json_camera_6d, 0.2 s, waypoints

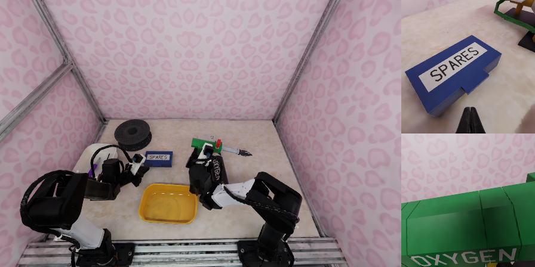R 2 71 771, 8 -73 68, 94 28 19, 45. L -269 178 871, 57 -18 80, 75 52 -42, 2. Camera 828, 3 -66 -75
{"right": {"position": [0.002, 0.071, 0.771], "rotation": [0.334, -0.625, -0.706, 0.939, 0.284, 0.193], "gripper": 0.045}, "left": {"position": [-0.269, 0.178, 0.871], "rotation": [0.345, -0.835, -0.428, 0.746, 0.521, -0.415], "gripper": 0.002}}

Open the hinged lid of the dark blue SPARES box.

{"right": {"position": [0.002, 0.072, 0.771], "rotation": [0.343, -0.620, -0.706, 0.936, 0.289, 0.200], "gripper": 0.000}, "left": {"position": [-0.270, 0.180, 0.871], "rotation": [0.341, -0.840, -0.422, 0.751, 0.513, -0.415], "gripper": 0.001}}
